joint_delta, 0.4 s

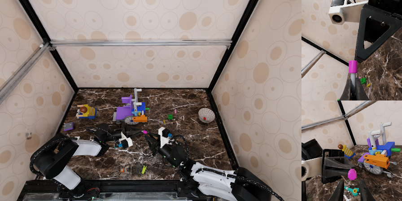R joints 54 58 9 51 7 20, 212 -54 210, 69 72 3, 69 -64 -34, 27. L joints -34 95 28 72 49 53, 243 -7 201, 13 -99 6, -54 -12 -83, 7. Camera -109 -58 888, 64 -1 -77, 0 -100 1

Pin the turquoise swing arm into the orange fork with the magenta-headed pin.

R501495497503506504501 L500500500500500500494
